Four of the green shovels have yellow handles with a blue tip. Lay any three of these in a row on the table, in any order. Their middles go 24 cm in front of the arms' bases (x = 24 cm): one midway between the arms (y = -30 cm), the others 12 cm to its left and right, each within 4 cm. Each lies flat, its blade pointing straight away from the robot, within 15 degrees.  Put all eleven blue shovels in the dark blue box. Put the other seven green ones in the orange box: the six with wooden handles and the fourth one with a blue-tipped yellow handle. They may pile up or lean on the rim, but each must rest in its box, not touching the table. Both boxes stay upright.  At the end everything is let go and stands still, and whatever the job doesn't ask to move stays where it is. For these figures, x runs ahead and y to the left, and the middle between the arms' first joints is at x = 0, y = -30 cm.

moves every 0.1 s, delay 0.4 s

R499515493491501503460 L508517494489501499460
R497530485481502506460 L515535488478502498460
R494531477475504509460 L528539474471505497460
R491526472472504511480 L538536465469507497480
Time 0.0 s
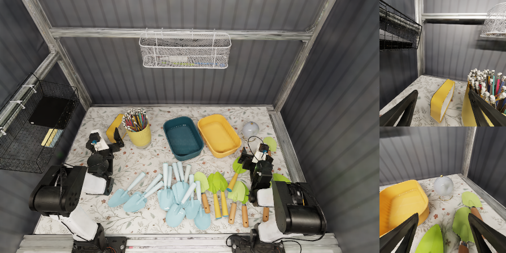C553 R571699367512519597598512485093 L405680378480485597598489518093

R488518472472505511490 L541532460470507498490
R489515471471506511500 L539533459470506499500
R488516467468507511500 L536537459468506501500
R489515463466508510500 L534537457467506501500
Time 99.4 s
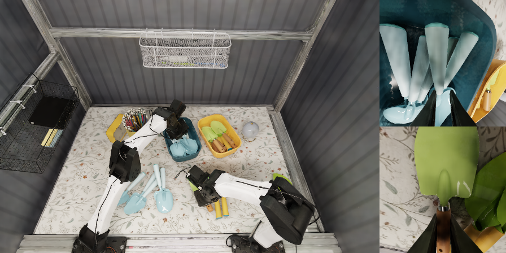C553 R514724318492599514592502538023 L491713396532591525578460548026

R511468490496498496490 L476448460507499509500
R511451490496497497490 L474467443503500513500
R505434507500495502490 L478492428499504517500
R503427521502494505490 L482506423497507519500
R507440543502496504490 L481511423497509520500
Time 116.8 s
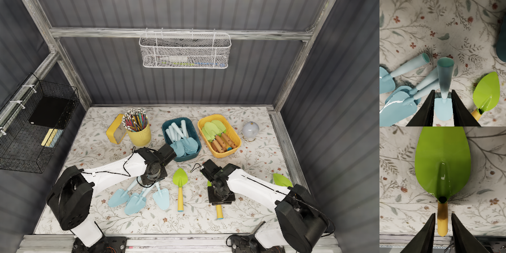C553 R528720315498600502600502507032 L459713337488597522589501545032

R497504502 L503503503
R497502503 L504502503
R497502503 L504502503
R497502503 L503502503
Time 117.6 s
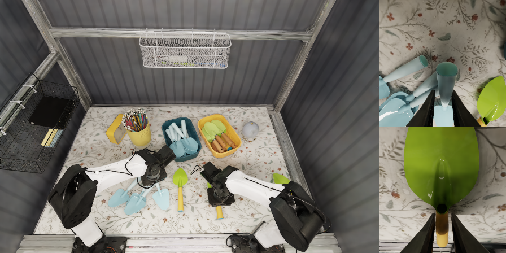C553 R528723314498600501600502506032 L459716338488597523589500545032

hold
hold
hold
R500500500500500500468 L501499500499499500468
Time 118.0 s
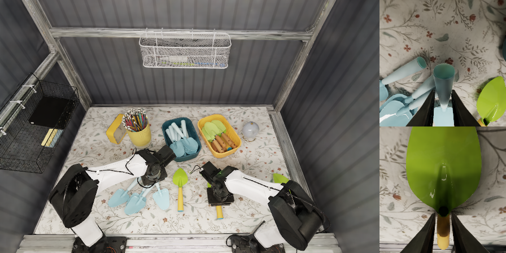C553 R527724315498600502600502506032 L459716338489597523590500543032

R500500500500500500468 L501499500500499500468
R500500500500500500480 L500499500500499500480
R500500500500500500480 L500499500500499500480
R500500500500500500480 L500499500500500500480
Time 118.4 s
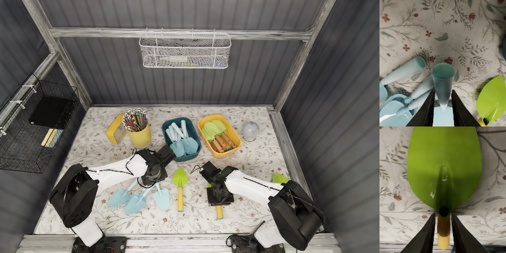C553 R527724315497600502600503506026 L459717338489597523590500543026

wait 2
R505493495498500498490 L498492497499500501490
R509486489496500496490 L496485494498501501490
R510471488495501495490 L499468495500502497490
R510456489495502496490 L503454497502502493490
R493447507501504500490 L514440516506503485490
R480445521505506504490 L522434533508503479490
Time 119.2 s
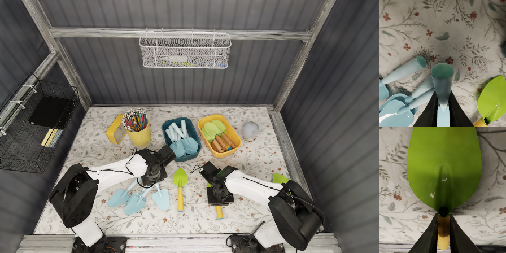C553 R527724315498600502600502506021 L459716338488597522590501543021

R465471535507507506490 L529447553508503478490
R455499543508506507490 L533462562507504479490
R468528530503505503490 L535478564504505481490
R479538519502503502490 L536486564502506482490
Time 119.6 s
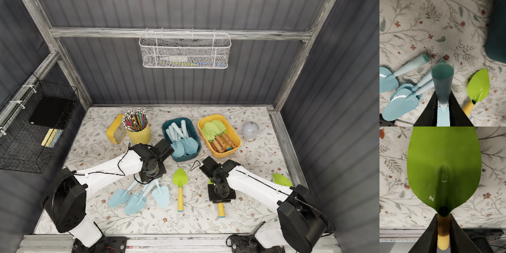C553 R527712316499600501600501505021 L461704340496597523590494543021

R490531509501502501490 L536484564503507482490
R496526503500501500490 L537478565505508482490
R498517500499501499490 L536477564507509483490
R500512498499501499490 L535479564508511483490
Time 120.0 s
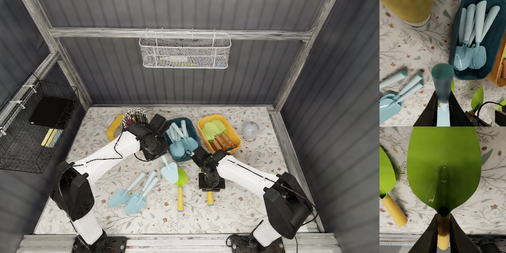C553 R518712326496600504600504500021 L468693357513595529587475543021

R499506499 L532496561507511485490
R499503499 L530511558506510487490
L521530540501508493490
L515541524498506497490
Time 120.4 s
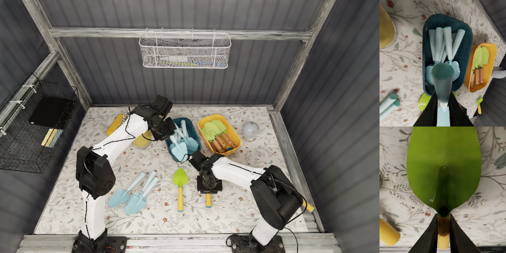C553 R517722327498600502600502499021 L479688382530590532582458539021

L509535509496504499490
L506524505498502499490
L506509506501502498490
L504505507
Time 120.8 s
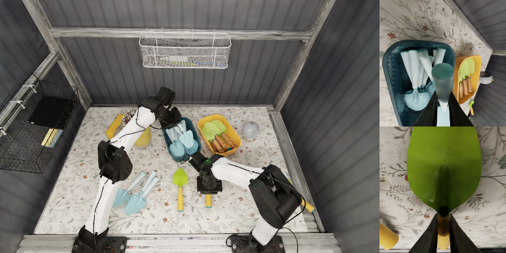C553 R517723326498600502600502499021 L486695400541585532580450533021

L504505507
L503505507
L503505507
L503505506
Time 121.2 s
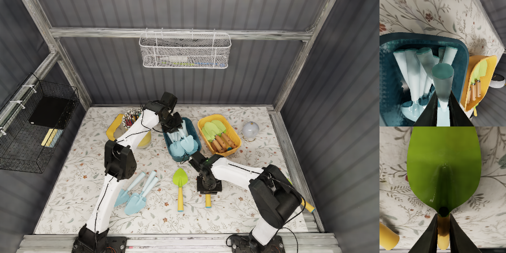C553 R517723326498600502600502498021 L486704400540588526581452535021

L503505506
L503505506
L502505505
L501506504
